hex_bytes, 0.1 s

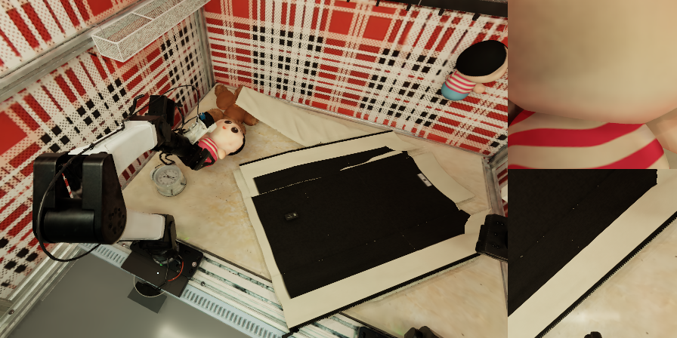R 438 464 175, 16 91 38, 92 0 -39, 0. L -155 581 497, 47 80 38, 65 -2 -76, 73. Camera 700, 0 80 60, 100 0 0

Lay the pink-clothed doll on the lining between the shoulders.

800800800800800800FFF84B8898327E481581C72E
